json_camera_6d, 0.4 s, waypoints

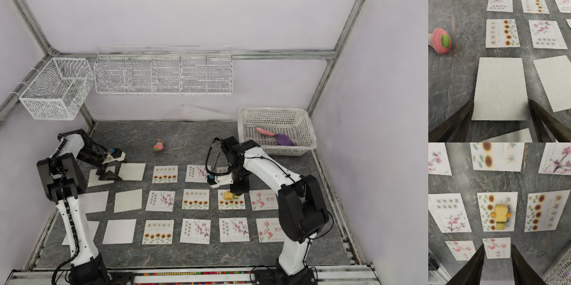R 91 181 874, 0 63 77, -1 -77 63, 41. L -410 121 994, 70 46 54, 0 76 -65, 88. Camera 883, 1 -63 -78
{"right": {"position": [0.091, 0.181, 0.874], "rotation": [-1.000, 0.011, -0.008, -0.014, -0.774, 0.633], "gripper": 0.041}, "left": {"position": [-0.410, 0.121, 0.994], "rotation": [0.711, -0.456, -0.535, 0.003, 0.762, -0.647], "gripper": 0.088}}

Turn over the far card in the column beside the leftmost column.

{"right": {"position": [0.091, 0.181, 0.874], "rotation": [-1.000, 0.009, -0.007, -0.012, -0.774, 0.633], "gripper": 0.041}, "left": {"position": [-0.399, 0.102, 0.972], "rotation": [0.578, -0.786, -0.220, 0.319, 0.466, -0.825], "gripper": 0.085}}
